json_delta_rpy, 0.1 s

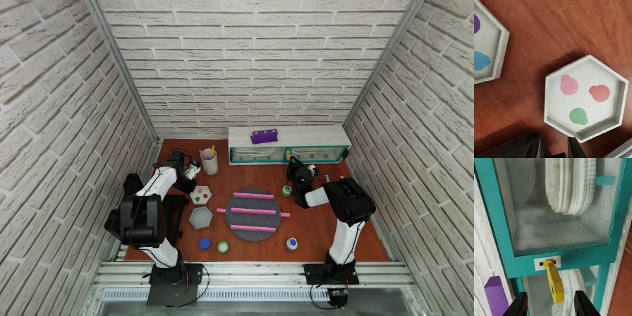R 484 -214 106, 99 3 -15, -16 3 -99, 38. L 342 292 78, 23 -11 -97, -47 -88 -1, 24. Camera -117 65 879, 63 0 -78, 0 -100 0

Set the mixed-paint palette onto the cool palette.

{"right": {"position": {"x": -2.9, "y": -0.4, "z": 7.4}, "rotation": {"roll": 0.0, "pitch": 1.1, "yaw": 0.1}}, "left": {"position": {"x": 2.4, "y": 0.9, "z": -2.8}, "rotation": {"roll": 0.0, "pitch": 0.3, "yaw": -0.3}}}
